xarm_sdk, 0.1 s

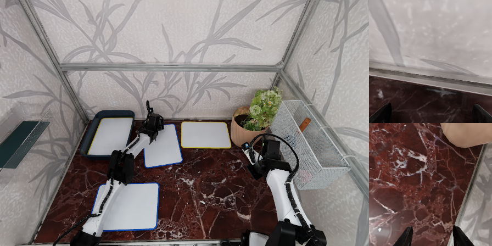R 301 -385 151, 51 -15 -85, 38 -84 38, 44. L 708 137 20, 87 15 -46, 17 -99 0, 84. Camera -121 -34 888, 69 -3 -73, -2 -100 2
right.set_servo_cartesian([300.6, -385.2, 150.7, 155.8, -21.7, 33.8])
right.set_gripper_position(413)
left.set_servo_cartesian([708.4, 136.6, 20.3, 179.7, -62.5, 9.8])
left.set_gripper_position(779)

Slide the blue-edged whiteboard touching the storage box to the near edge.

right.set_servo_cartesian([300.5, -385.1, 150.6, 155.8, -21.7, 33.9])
right.set_gripper_position(415)
left.set_servo_cartesian([707.7, 136.5, 1.3, 180.5, -62.2, 8.8])
left.set_gripper_position(787)
